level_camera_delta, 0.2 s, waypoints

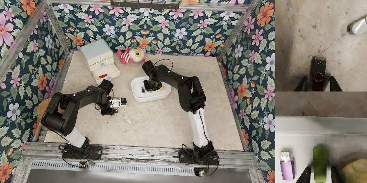R 107 923 611, -5 98 22, 97 0 23, 30. L -136 923 444, 24 97 5, 19 0 -98, 34. Camera 944, 2 84 54, 100 -2 0

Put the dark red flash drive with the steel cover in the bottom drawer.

R499500502501500500501 L501506501499500499501
